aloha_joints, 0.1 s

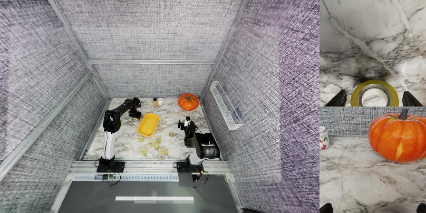R joints -1 89 12 63 -2 -2, 362 -307 98, 97 1 -24, 1 -100 3, 93. L joints -16 134 112 -67 1 4, 440 174 30, 2 0 -100, -35 -94 0, 67. Camera -123 -70 878, 65 0 -76, 0 -100 0
[-0.287, 2.341, 1.958, -1.170, 0.010, 0.074, 0.72, -0.014, 1.549, 0.207, 1.105, -0.033, -0.027, 0.99]

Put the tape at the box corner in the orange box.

[-0.287, 2.333, 1.932, -1.147, 0.011, 0.074, 0.73, -0.014, 1.549, 0.207, 1.105, -0.033, -0.027, 0.99]
